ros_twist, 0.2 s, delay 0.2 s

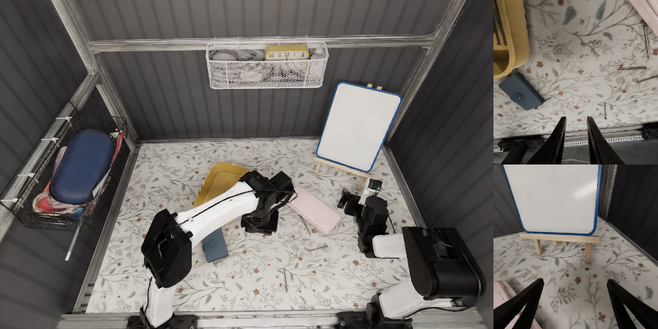R 388 -343 90, 92 -19 -35, -25 -96 -13, 90. L 246 12 123, 2 -1 -100, -19 -98 1, 28. Camera -102 39 890, 62 1 -78, -1 -100 -2

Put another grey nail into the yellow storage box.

right_twist: {linear: {x: 0.000, y: 0.000, z: 0.000}, angular: {x: 0.00, y: 0.00, z: 0.00}}
right_gripper: {position: 0.090}
left_twist: {linear: {x: -0.188, y: -0.122, z: -0.070}, angular: {x: 0.02, y: 0.06, z: 0.22}}
left_gripper: {position: 0.028}
